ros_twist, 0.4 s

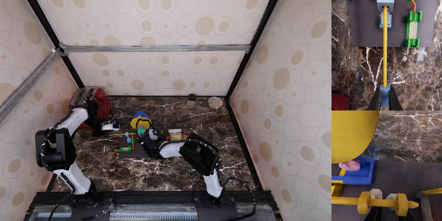R 334 14 52, 78 6 -63, 10 -100 2, 22. L 327 288 108, 1 -26 -97, -100 -6 0, 12. Camera -127 -56 885, 64 -1 -77, -1 -100 0

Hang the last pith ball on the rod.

right_twist: {linear: {x: -0.047, y: -0.002, z: 0.037}, angular: {x: -0.01, y: 0.00, z: 0.01}}
right_gripper: {position: 0.022}
left_twist: {linear: {x: 0.000, y: 0.000, z: 0.000}, angular: {x: 0.00, y: 0.00, z: 0.00}}
left_gripper: {position: 0.000}
